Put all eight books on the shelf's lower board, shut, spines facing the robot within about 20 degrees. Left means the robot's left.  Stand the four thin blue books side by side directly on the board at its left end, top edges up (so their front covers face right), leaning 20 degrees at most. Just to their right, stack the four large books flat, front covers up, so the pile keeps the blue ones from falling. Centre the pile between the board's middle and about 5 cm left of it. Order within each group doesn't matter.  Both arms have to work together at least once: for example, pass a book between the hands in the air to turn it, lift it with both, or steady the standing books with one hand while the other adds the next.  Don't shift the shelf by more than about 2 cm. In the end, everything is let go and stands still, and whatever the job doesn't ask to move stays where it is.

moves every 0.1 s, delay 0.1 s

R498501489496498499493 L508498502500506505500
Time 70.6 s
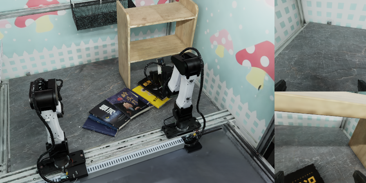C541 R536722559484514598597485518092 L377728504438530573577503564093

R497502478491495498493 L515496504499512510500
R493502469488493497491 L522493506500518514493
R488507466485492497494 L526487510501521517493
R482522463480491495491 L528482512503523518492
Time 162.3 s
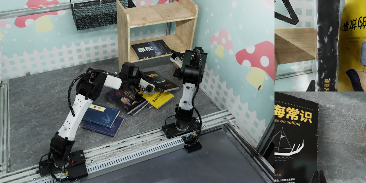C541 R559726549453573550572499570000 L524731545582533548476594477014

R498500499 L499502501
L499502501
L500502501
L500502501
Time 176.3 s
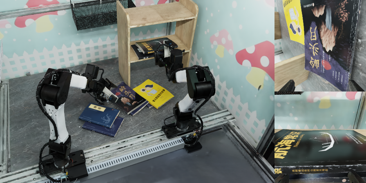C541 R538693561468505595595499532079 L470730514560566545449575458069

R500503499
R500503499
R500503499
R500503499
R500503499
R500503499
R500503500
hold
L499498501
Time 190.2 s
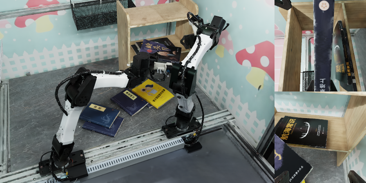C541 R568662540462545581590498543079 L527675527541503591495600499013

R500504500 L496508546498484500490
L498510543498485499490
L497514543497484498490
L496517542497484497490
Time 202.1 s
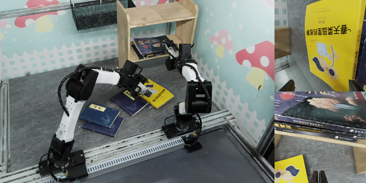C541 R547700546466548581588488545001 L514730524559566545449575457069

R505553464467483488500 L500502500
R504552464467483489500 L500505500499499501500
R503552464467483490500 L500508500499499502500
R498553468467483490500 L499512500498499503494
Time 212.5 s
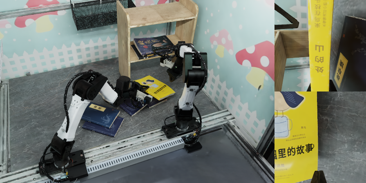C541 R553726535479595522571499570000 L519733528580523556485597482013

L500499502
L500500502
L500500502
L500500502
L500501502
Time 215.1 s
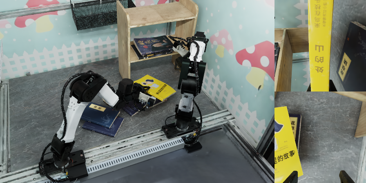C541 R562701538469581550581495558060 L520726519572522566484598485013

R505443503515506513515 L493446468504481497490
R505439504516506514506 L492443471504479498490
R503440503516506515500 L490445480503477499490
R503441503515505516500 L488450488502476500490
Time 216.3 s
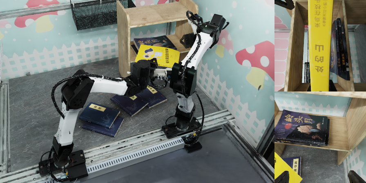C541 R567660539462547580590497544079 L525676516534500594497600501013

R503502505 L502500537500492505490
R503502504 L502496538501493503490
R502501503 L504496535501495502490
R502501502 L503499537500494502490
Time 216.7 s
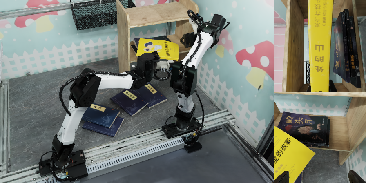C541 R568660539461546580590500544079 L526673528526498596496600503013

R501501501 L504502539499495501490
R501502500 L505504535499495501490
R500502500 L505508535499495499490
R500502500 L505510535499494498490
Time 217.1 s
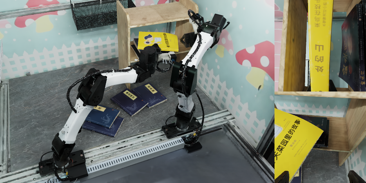C541 R568660540461546580590500543079 L527670541520495598499600506013

R500502500 L505510525498496499490
L504518520496496500490
L504522516495496501490
L507522516495496500490
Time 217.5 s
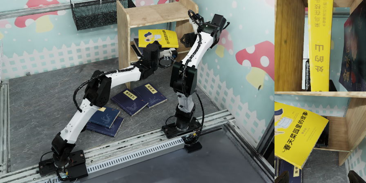C541 R568660540461546580590500543079 L528672549515493599500600507013

L505521511495497501490
L503523508495499502490
L500521506495499501490
L500519505496500500490
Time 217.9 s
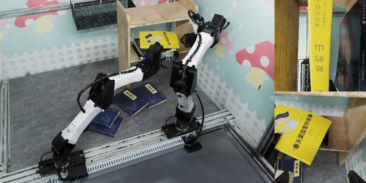C541 R568660540461546580590500543079 L529676552513495599500600505013

L501520505496500500490
L502519504497500501490
L503521503497500501490
L503522503496500501490
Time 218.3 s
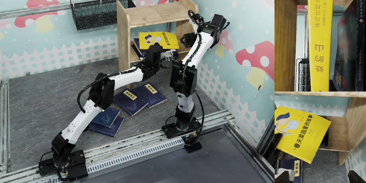C541 R568660540461546580590500543079 L529677553512496599501600504013

L502522502497500501490
L502520502497500500490
L502518502
L502517501
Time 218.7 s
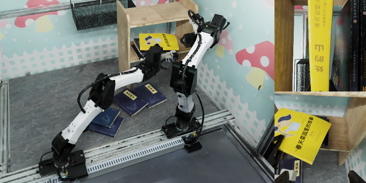C541 R568660540461546580590500543079 L529679554512497599500600503013

L501516501
L501516502
L501516501
L501514501
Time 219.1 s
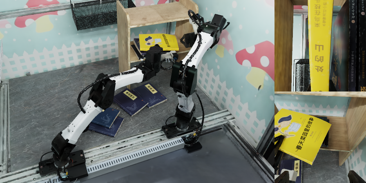C541 R568660540461546580590500543079 L529680554512498599501600502013

L501511501
L501506501
hold
hold
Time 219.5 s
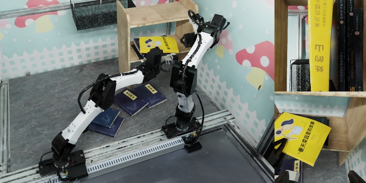C541 R568660540461546580590500543079 L530684554512500599500600500013

L499497500
L499497500
L499497500
L499497500
L499497500
L499497500
L499498500
L500498500
L500498500
L500498500
L500497499
L500497499
L500498500
L500498500
L500497499
L500500499500500500514
L500502499
L500504498500500500518
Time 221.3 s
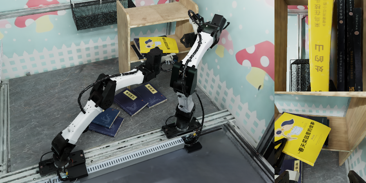C541 R568660540461546580590500543079 L530684554512499599500600501019

L500508498499500501507
L500510497499500502519
L500509497498500502516
L500505494498501502516
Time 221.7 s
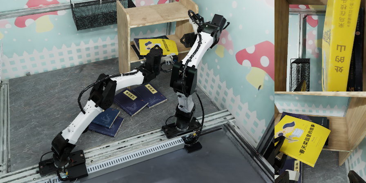C541 R568660540461546580590500543079 L529684554512497599502600502043

L500505491498501503509
L499507482497501504505
L498503474497500504500
L496497463498500503500
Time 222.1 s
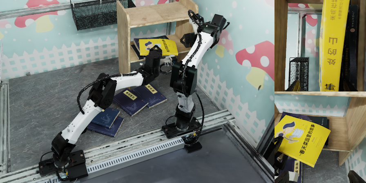C541 R568660540461546580590501543079 L528687553511498599502600502055

L498491453
L499491463
R495504499502501500500 L486496472496502502490
R490509499504501501500 L472504481493503504490
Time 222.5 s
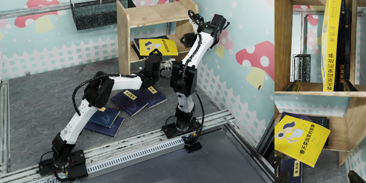C541 R568661540461546580590501543079 L528684541513497599503600503053

R490507499505502501500 L469512486491503505494
R484505500511504501500 L467510489490504504489
R480508501515507501500 L467514487488506505489
R484506502513507501500 L476520488488507506494
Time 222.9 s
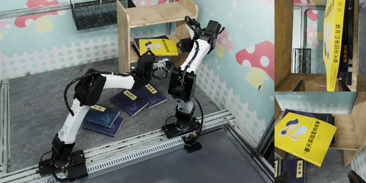C541 R562668538460544580590502544079 L517682536512501599503600499038

R487501505516509502500 L479522490488507507489
R487499508519511503500 L482525491487507507489
R483512507519511506500 L480531490485508508494
R481508507520511507500 L479529492485507508490
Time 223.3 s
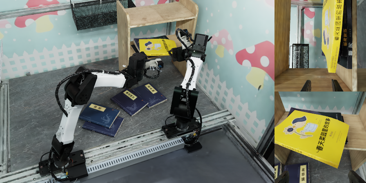C541 R552678536460536584590501543079 L508682534516506599502600493025

R484499510523513507500 L479527493486507508490
R484494512524513507500 L481528493486507507495
R490495517522513508500 L480531494485508508493
R496490520522513509500 L479533495484508508493
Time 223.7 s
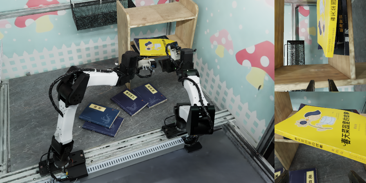C541 R541690535458524588590499543079 L501683534519513597501599487014

R502480522520513508500 L481532496484508508494
R503473521517510507500 L484531496484507507500
R502467523515508506500 L491530494485507507495
R501468524513506506500 L495530492486506507500
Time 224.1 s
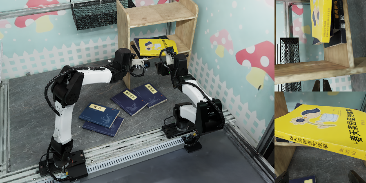C541 R538695540464517592593498537079 L494684536522520595498598480001

R500470523512505506500 L498527491489505506500
R499468521512504506500 L499523491490504505500
R498465520513503506500 L499520491492504504500
R497461520514503506500 L498520492492503504500
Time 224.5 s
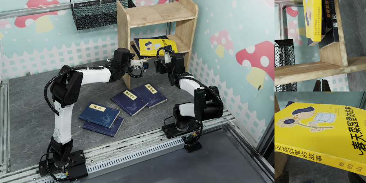C541 R537698547466519592594499534079 L493687536525524594496597476000

R497459521514503505500 L498519492492502504500
R497457521514503505500 L498519492492502505500
R498455520514503506500 L498518492493502504500
R498456518514502506500 L498516494494501504500
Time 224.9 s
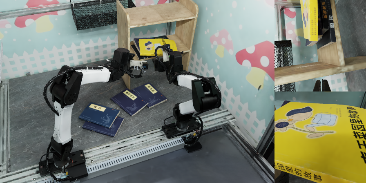C541 R536699552467519592594499534079 L493688536526527593494596474000

R498455516514502506500 L499512496496501503500
R498456513514502506500 L500507499
R499456512514502505500 L500503500
R498456512514502505500
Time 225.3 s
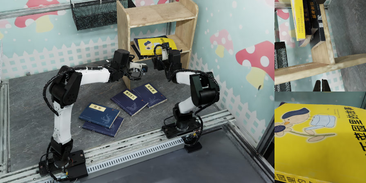C541 R535699555467519592594499534079 L493691534526531591491595470000

R498456514514502505500
R498457515514502505500
R499457512514502505500
R500457509514502505500
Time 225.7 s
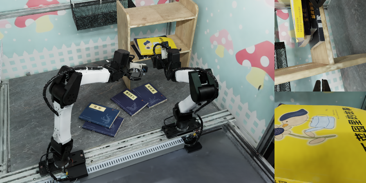C541 R534699558467519593594499534079 L493692534526532591491595470000

R500457506514502505500
R500457506514502505500
R500458506514502505500
R501458506513502505500
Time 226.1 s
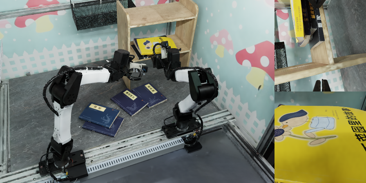C541 R534698558467518593594499533079 L493692534526532591491595470000

R500461505512501505500
R500469504510501504500
R500479502508501503500
R501487500505500502500
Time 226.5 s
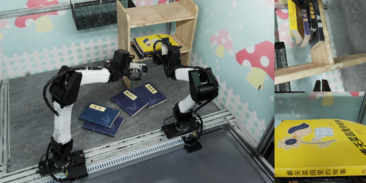C541 R534690560468510594595499532079 L493692534526532591491595470000

R501494500
hold
hold
hold
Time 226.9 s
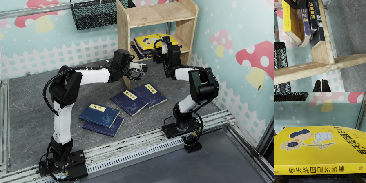C541 R534688560468506595595499532079 L493691534526531591491595470000

hold
R499501499
R499502499
R499502499
R500503500
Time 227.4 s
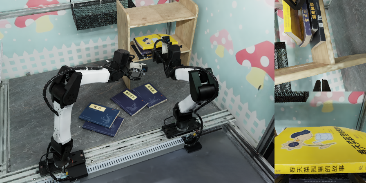C541 R534687560467505594595500533079 L493691534526531591491595470000

R500503500
R500503500
R500503500
R500503500
R500503500
R500503500
R501504498 L505501507500499500500
R502505495 L509501513500498500500
R503508492 L514502523499497500500
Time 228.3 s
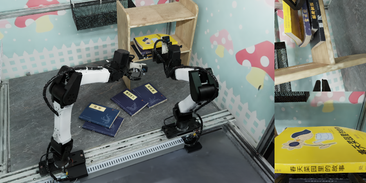C541 R534687560467505594594500533079 L493692535526531591491595470000

R504512490 L517502530498496500500
R510522487 L513505532497496500500
R516529485497501499500 L507509531495497501500
R523537484491499496488 L502514526495497501500
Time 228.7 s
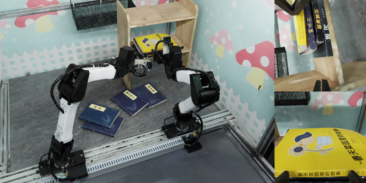C541 R535686557467503594594500533079 L499692543525531592492595470000

R524541485486496493488 L502516522496498501500
R524548484479493491478 L506516516496499500500
R519559481473490489484 L509513513
R508553484476490492492 L507508509
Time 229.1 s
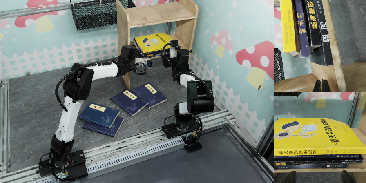C541 R546692553469511594595497532056 L499696550523533592491594468000

R502547483477489493484 L507504509
R500542483478489493484 L508503510
R502539484479490493491 L509503511
R502539485480492494487 L509505510
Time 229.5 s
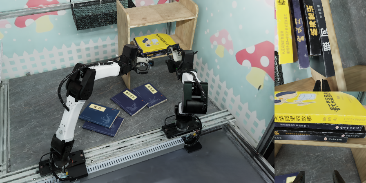C541 R550701550464529589592496539037 L501696553523533592492595469000

R498539485481492495488 L508506509
R497536485483493496494 L508505508
R498530487485494496500 L509506509
R499525489488496498500 L507508506
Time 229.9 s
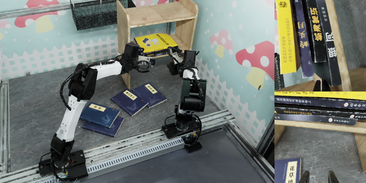C541 R550707547461542582590496544025 L503696555522533592492595468000

R499522490489497498495 L507507506
R498522490489497499495 L507506506
R498521491489497499500 L509507507
R498520491490497499500 L508507506
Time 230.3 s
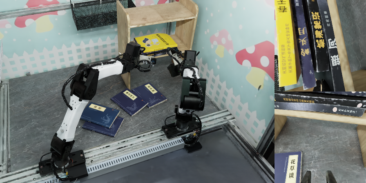C541 R551710546461547579589496546020 L504696557522532592492595469000

R498518492491498500500 L507507504
R498516492492498500500 L505507502
R498514494493498500500 L504507501
R499514494493499501500 L504507501
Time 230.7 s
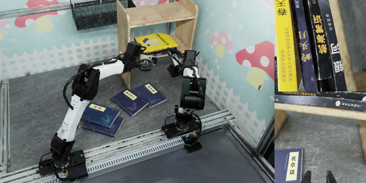C541 R550711545461550577588497547020 L505696558522533592492595468000

R499514494494499501500 L505507501
R499514494494499501500 L505507501
R498512494494499501500 L504507500
R498510495495499501500 L502507499
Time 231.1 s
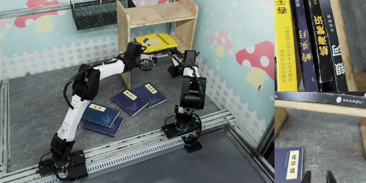C541 R550712545460552576588498548020 L506696559522533592493594468000

R499507497 L501507499
R499503498 L501506499
L501507500
L500507500
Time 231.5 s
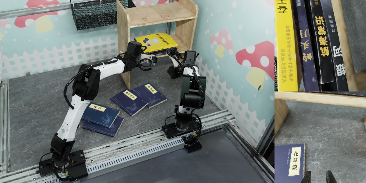C541 R550714544459554574588500548020 L506696559522533592493594468000

L500506500
L500506499
L500506499
L500506499
L500506499
L500506499
L499506499
L499506500
L499506500
L500505499
L500506499
L500505499
L500505499
L497500495
L495495491
L490491481
L484488471
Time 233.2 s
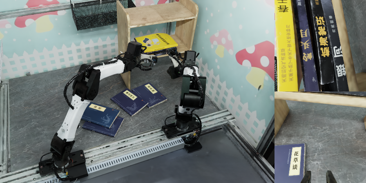C541 R550714544459554574588500548020 L505696559522532592494595468000

L480484461499501502500
L480481459501501501500
L483479463
L487465471507501497500
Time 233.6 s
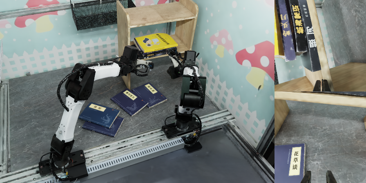C541 R550714544459554574588500548020 L500699548522539590489592463000

L488464476508501496500
L490453482511501493500
L493441487514501491500
L496433491516501490500
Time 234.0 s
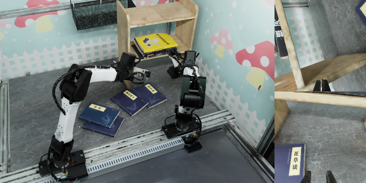C541 R550714544459554574588500548020 L495707539520546586484588456000

L498433493516501489500
L498437493516501490500
L498439493515501490500
L498440493515501490500
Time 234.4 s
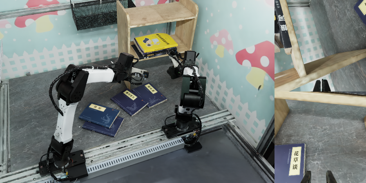C541 R550715544459554574588500548020 L493705536521545587484589457000

L500439495516501490500
L501439498516501490500
L503439500516501490500
L503440501515500490500
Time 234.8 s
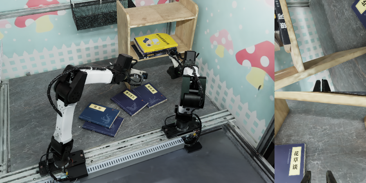C541 R550715544459554574588500548020 L492705535521545587484589458000

L502440501515500490500
L502441501515500490500
L502444501514500491500
L502457502511500492500
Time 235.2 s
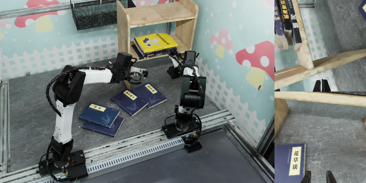C541 R550715544459554574588500548020 L493699534523540589487592462000

L502474502507500495500
L501488503503500497500
L501495502
L500497502
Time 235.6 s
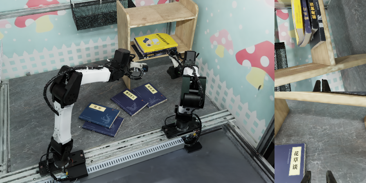C541 R550715544459554574588500548020 L493691535526532591491595469000

L500497502
L500498502
hold
hold
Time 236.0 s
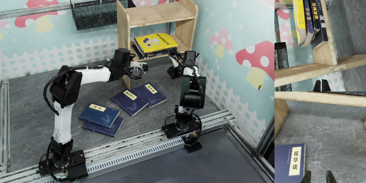C541 R550714544459554574588500548020 L494690535526531591492595470000

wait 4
L501502500
hold
L500502500
L500503500
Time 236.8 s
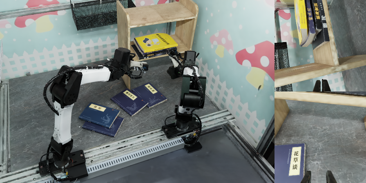C541 R550714544459554574588500548020 L494689535526531592492595470000

L500503500
L500504500
L504505508496498502500
L508507516492496503500
L511511524487494504500
L508522526483493506500
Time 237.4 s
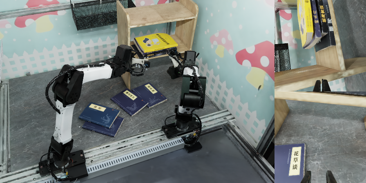C541 R550714544459554574588500548020 L497686539526532591494595469000

L503532523480493508500
L498538521479494509500
L492541517482495508500
L490541514485496507500
